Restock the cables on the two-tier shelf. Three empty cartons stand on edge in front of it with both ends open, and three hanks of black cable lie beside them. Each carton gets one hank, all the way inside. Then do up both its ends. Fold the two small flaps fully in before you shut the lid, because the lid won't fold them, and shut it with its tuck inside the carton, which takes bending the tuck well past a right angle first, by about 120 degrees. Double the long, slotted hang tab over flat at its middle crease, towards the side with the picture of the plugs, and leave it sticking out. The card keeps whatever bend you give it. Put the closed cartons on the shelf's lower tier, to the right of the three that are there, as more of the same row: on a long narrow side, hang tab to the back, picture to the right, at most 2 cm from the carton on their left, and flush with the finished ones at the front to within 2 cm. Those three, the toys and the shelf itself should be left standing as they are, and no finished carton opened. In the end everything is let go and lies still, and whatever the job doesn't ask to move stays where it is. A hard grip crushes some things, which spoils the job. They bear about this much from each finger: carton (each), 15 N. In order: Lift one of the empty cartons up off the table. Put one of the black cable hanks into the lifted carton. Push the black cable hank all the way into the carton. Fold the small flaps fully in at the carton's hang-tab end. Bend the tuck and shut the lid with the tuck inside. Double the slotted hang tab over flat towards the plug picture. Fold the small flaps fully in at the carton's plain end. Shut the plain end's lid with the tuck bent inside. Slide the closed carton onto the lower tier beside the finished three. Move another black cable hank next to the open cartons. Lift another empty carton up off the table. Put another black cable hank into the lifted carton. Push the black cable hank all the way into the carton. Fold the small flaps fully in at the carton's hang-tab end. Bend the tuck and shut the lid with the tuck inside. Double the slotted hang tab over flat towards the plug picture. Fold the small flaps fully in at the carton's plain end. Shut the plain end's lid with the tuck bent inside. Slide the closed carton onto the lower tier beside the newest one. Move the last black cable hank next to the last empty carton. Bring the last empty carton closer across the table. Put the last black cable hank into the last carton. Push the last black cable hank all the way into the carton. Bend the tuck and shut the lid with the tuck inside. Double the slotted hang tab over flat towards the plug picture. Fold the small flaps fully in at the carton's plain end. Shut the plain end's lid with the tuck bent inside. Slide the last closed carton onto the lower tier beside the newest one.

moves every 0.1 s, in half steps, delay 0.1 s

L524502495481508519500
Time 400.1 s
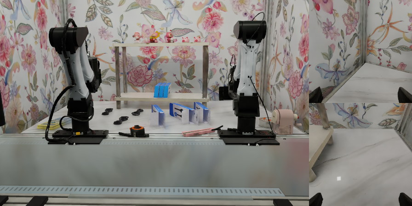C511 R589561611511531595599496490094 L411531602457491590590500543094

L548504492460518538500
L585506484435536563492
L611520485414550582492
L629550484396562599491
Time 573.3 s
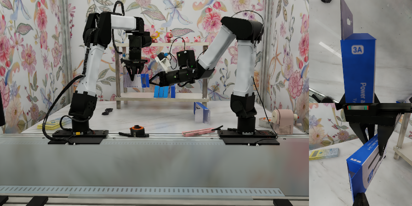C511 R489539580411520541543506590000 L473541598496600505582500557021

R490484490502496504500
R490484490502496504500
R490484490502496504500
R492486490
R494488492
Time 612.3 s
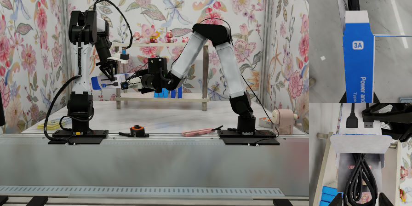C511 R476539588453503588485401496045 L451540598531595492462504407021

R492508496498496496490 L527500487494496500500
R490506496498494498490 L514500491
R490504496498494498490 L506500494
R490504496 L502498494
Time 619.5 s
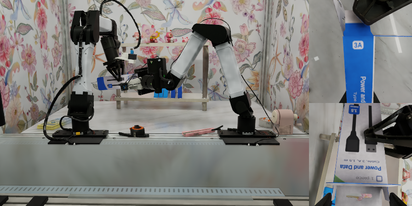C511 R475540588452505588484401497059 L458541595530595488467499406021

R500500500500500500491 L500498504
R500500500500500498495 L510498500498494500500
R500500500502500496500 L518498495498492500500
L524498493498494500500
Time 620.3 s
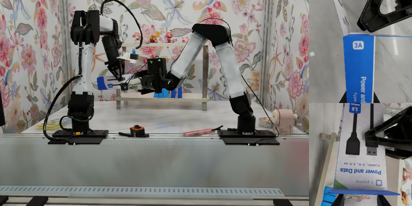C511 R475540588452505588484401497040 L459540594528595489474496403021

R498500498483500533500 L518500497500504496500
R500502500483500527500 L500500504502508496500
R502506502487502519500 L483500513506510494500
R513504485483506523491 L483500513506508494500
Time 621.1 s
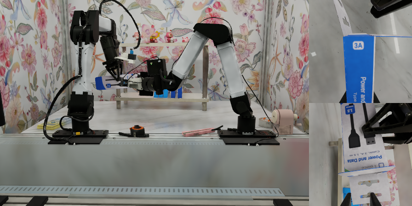C511 R476542583453508588510402514018 L456540595528595489472498404021

R496482456443508609487 L508500504502506496500
R486488467435508619500 L508500504502504496500
R481492475430508625500 L506500504
R475490489432508623500 L506500504
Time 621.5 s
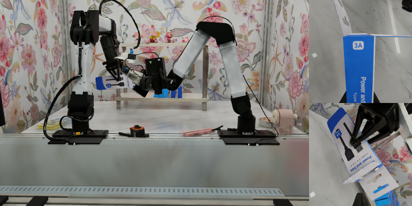C511 R473540574450507586560431540000 L457540595529595489470498404021

R468490497435510617500 L502500504
R470496503448508590500 L502502504
R476504503461508566500 L502502504
R486504503474506539500 L500502504
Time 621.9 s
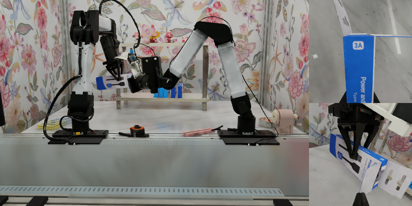C511 R469537574450505586583476550000 L457540595530595489470499405021

R492502500485504521500
R496502500492504510500
R496502500496504504500
R496502500
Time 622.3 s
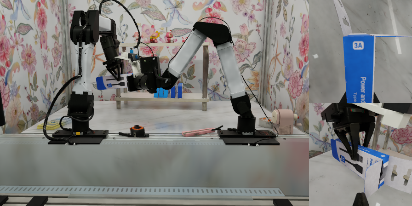C511 R468538574450506587586490550000 L457540596530595490470499405021

R496502500
hold
hold
hold
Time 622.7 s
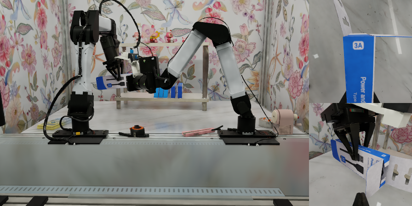C511 R468538574451506587587491549000 L457540596530595490470499405021

hold
hold
hold
hold
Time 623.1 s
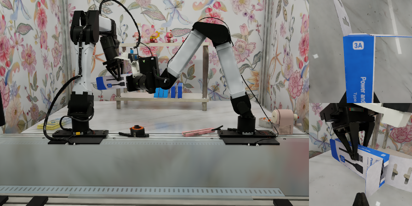C511 R468538575452506587587491549000 L457540596530595490470499405021

hold
R483502515496492498500
R465506530492486496500
R464504542494488498500
R474506549496494500500
R496508538
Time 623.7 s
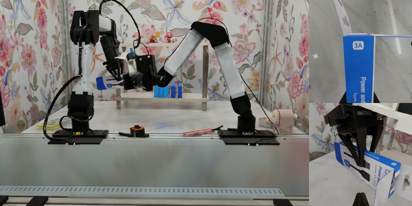C511 R463537578449508585585492552000 L457540596530595490470499405021

R507506526
R519500517
R525498517
R535496512
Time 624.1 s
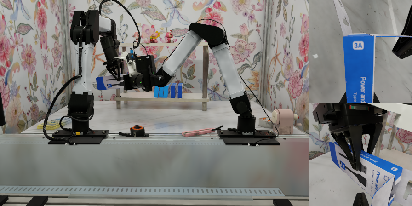C511 R463539582448510585585492553000 L457540596530595490470499405021

R542488508
R544476508502500506500
R540468508502500508500
R537468510502498510500
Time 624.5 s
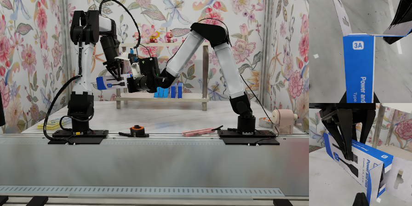C511 R467542583448512585584490553000 L457540596530595490470500405021

R539470516502500510500
R541470520504502510500
R541470524504504510500 L498502496
R539470512504506508500 L498502492
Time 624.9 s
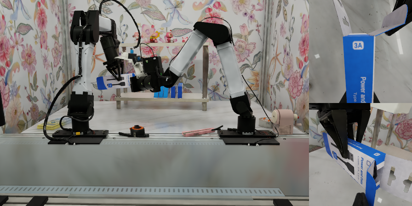C511 R470541583447512584583491555000 L458540597530595491470501405021

R536470498504506508500 L498502492
R533468484504504508500 L498502492
R535468478504504508500 L498502494
R534470490504502508500 L498502496
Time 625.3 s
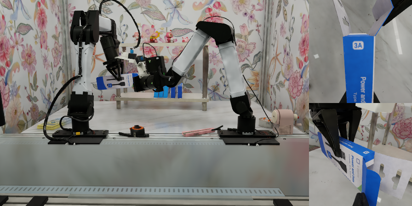C511 R474541583448512584584491553000 L457540596530595490470499405021

R528470503504502508500
R525474515502500508500
R521476521502500508500
R517478525502500508500
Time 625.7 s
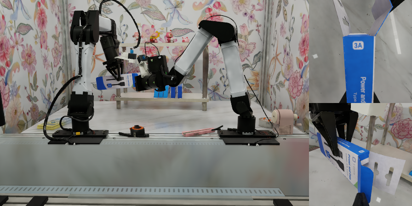C511 R475540582448512584584491553000 L457540596530595489470499405021

R509478526504500508500
R501478524504500508500
R495480524504500508500
R491482520504500506500
